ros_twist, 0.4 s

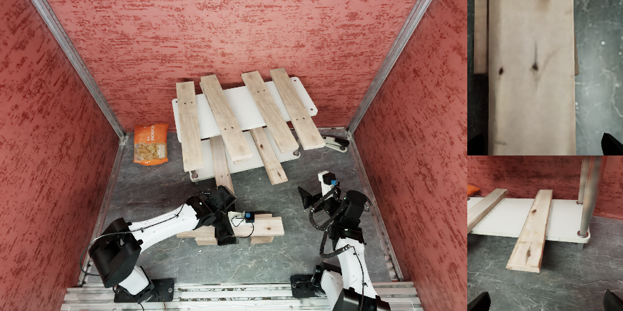R 308 -297 185, 88 38 -30, 38 -92 -5, 91. L 186 -17 93, -3 -49 -87, -100 1 3, 93. Camera -99 -18 1005, 56 0 -83, -3 -100 -2

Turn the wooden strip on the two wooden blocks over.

right_twist: {linear: {x: -0.012, y: 0.076, z: 0.008}, angular: {x: 0.39, y: 0.34, z: 0.17}}
right_gripper: {position: 0.093}
left_twist: {linear: {x: 0.002, y: -0.002, z: 0.029}, angular: {x: -0.01, y: 0.00, z: -0.01}}
left_gripper: {position: 0.047}
